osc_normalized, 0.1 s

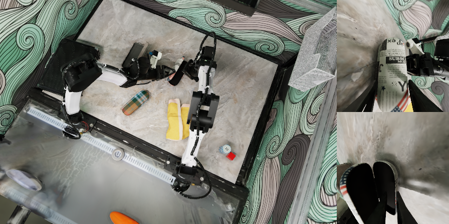R 466 -95 29, 11 56 -82, -11 -82 -57, 17. L 416 -30 54, 59 -70 -39, 0 -49 87, 60. Camera 6 -217 1010, 22 11 -97, 43 -90 0

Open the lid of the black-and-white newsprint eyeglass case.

[-0.002, -0.001, -0.004, -0.007, -0.002, -0.001, 0.63, -0.001, -0.004, 0.003, -0.005, -0.001, 0.001, 0.08]
